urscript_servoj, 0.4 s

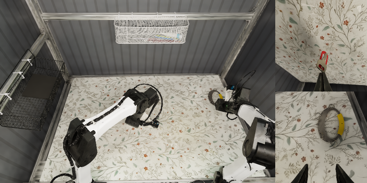R joints -22 95 59 -16 -12 -5, 409 -425 98, 63 -2 -77, -17 -98 -11, 49. L joints -46 106 97 -77 -16 66, 286 80 159, 24 15 -96, -91 37 -17, 2. Camera -121 56 884, 63 0 -77, -2 -100 -1
servoj([-0.3809, 1.6608, 1.0258, -0.2709, -0.2088, -0.0880]) # right
rq_move(125) # right
servoj([-0.8043, 1.8471, 1.6871, -1.3404, -0.2820, 1.1454]) # left
rq_move(250) # left

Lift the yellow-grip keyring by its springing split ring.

servoj([-0.4464, 1.8274, 1.2870, -0.5804, -0.3376, -0.1503]) # right
rq_move(158) # right
servoj([-0.8759, 1.7301, 1.6012, -1.3876, -0.2246, 1.4828]) # left
rq_move(255) # left
